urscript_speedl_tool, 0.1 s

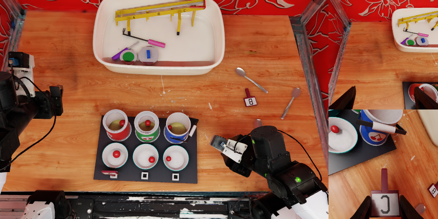R 212 758 187, -37 79 48, 43 -31 85, 41. L -282 592 290, 1 64 77, 100 1 -1, 80. Camera 860, 3 93 37, 100 -3 0

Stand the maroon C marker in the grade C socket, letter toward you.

speedl(in_tool([0.080, -0.036, -0.045, 0.00, -0.12, -0.74]), a=5) # right
rq_move(255) # right
speedl(in_tool([0.000, 0.000, 0.000, 0.00, 0.00, 0.00]), a=5) # left
rq_move(20) # left
